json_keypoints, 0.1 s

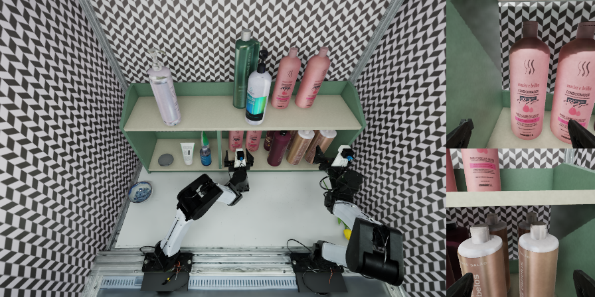R 385 -382 283, 99 -5 16, -5 -100 1, 93. L 445 8 183, 99 11 12, 11 -99 3, 94. Camera -110 65 899, 63 1 -78, 0 -100 -1
{"right": {"points": [266.5, -376.0, 263.2, 387.9, -325.8, 282.2, 381.7, -438.9, 283.0]}, "left": {"points": [326.8, -5.6, 168.9, 451.3, -49.0, 184.9, 439.0, 64.3, 181.6]}}

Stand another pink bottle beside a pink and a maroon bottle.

{"right": {"points": [265.3, -362.2, 304.0, 388.0, -313.2, 318.0, 380.5, -427.3, 316.6]}, "left": {"points": [297.4, -0.7, 193.9, 421.3, -43.8, 215.3, 409.3, 69.5, 208.7]}}
